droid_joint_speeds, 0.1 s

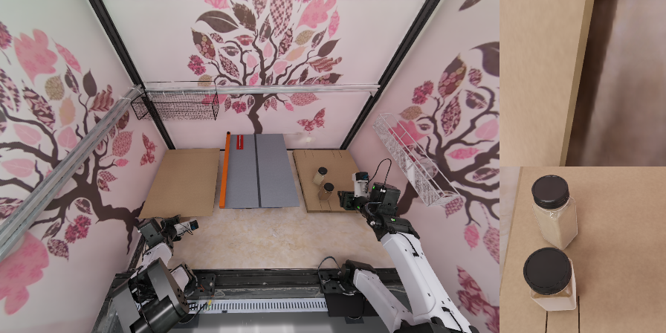R joints -13 50 39 -27 -8 -6, 289 -350 192, 79 -4 -61, -5 -100 -1, 61. L joints 39 64 11 6 28 107, 246 401 44, 77 1 -64, -63 -17 -76, 40. Camera -58 63 800, 64 0 -77, -2 -100 -1

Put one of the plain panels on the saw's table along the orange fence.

[0.00, 0.00, 0.00, 0.00, 0.00, 0.00, 0.34, 0.01, 0.01, 0.00, 0.01, 0.01, -0.01, 0.58]
